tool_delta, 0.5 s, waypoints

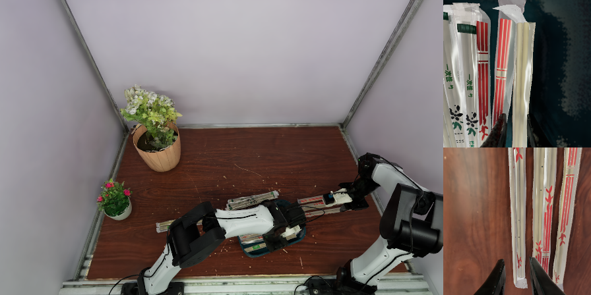R 451 847 386, -16 99 -4, -16 1 99, 24. L 176 872 266, 16 99 4, 31 -1 -95, 20. Camera 896, -1 78 62, 100 1 0

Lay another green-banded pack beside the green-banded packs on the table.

R500500500500500500499 L499500507500500502499
